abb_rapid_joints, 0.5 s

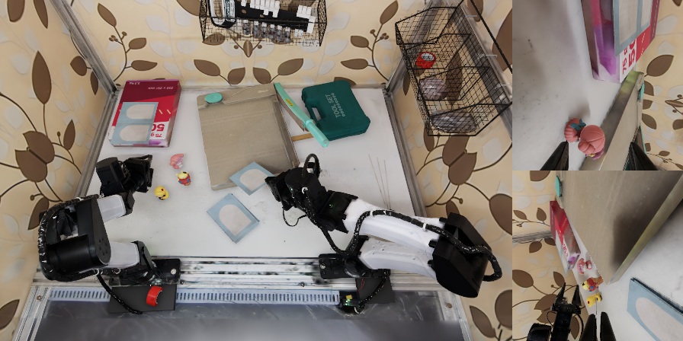R joints 52 58 26 0 11 98, 218 -67 153, 66 55 -51, -41 -29 -86, 1. L joints 14 77 17 25 22 -73, 331 320 86, 84 -19 -51, 49 -14 86, 44. Camera -185 -30 919, 50 0 -87, -3 -100 -2
T_ROB_R: MoveAbsJ [52.3,58.3,26.2,0.3,11.1,98.2], vmax, fine, tool0;
T_ROB_R: g_MoveTo 1.3;
T_ROB_L: MoveAbsJ [13.7,77.4,17.5,24.5,22.3,-73.2], vmax, fine, tool0;
T_ROB_L: g_MoveTo 44.2;

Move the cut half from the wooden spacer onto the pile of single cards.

T_ROB_R: MoveAbsJ [66.5,65.9,32.3,-3.1,17.6,105.2], vmax, fine, tool0;
T_ROB_R: g_MoveTo 0.0;
T_ROB_L: MoveAbsJ [20.4,97.3,19.0,53.7,26.6,-76.9], vmax, fine, tool0;
T_ROB_L: g_MoveTo 45.6;
